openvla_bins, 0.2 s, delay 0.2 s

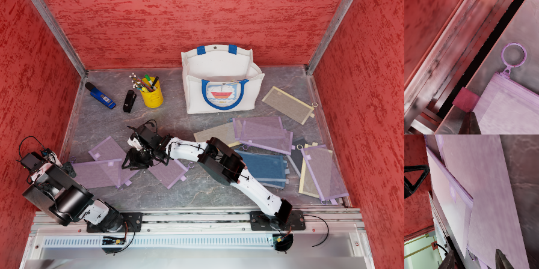R -301 134 1006, -77 52 36, 53 24 81, 40. L -552 168 1007, -23 15 96, 82 -51 27, 0. Camera 982, -1 -47 -88

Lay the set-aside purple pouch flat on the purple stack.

128 128 128 127 129 129 107 128 128 128 128 128 128 0
